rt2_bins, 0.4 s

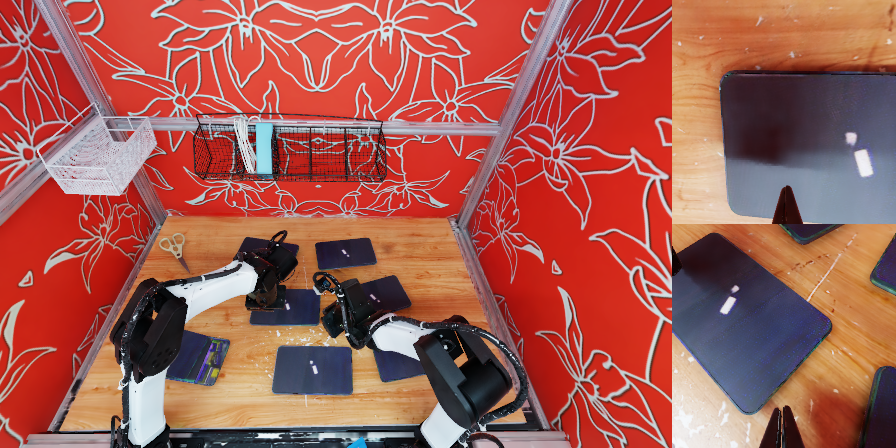R 327 -66 48, 52 49 -71, 69 -73 0, 0. L 351 103 43, 23 10 -97, 2 -100 -10, 0. Camera -120 -68 860, 70 -2 -71, -1 -100 3

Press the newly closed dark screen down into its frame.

0 129 128 128 128 127 128 255 117 118 109 124 110 123 255
